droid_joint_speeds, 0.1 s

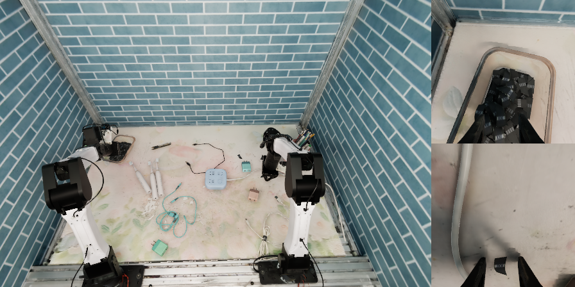R joints 0 121 89 -57 0 101, 393 -305 15, -1 0 -100, -98 20 1, 36. L joints 16 122 85 -10 9 9, 541 428 68, 70 3 -72, 5 -100 1, 38. Camera -133 -47 881, 65 -2 -76, -3 -100 0

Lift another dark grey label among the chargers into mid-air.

[0.00, 0.09, 0.03, -0.02, 0.00, 0.00, 0.61, -0.16, -0.55, -0.40, -0.26, 0.23, 0.22, 0.59]
